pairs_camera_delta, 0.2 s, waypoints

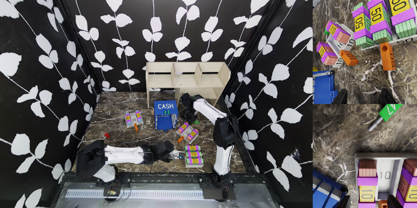R 219 132 922, 1 63 78, 69 56 -46, 50. L 102 286 789, 61 13 78, -9 99 -10, 45. Camera 883, 1 -64 -77

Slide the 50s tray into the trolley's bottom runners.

R: position x=+1 y=+0 z=+0 rotation rx=+0.0 ry=+0.7 rz=+0.0 grip=+1 | L: position x=+16 y=+23 z=+6 rotation rx=-19.6 ry=+10.6 rz=-7.2 grip=-1
